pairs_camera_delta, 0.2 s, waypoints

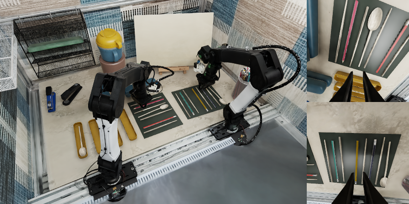R 265 -79 1116, -12 58 81, 92 -24 32, 22. L -55 16 1029, 4 60 80, 66 59 -47, 22. Camera 851, 0 -67 -74

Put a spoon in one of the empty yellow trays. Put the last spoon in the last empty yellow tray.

R: position x=+57 y=-2 z=+14 rotation rx=-1.7 ry=-0.9 rz=-0.9 grip=+1 | L: position x=+41 y=-4 z=+21 rotation rx=-0.5 ry=+5.1 rz=+5.5 grip=+1
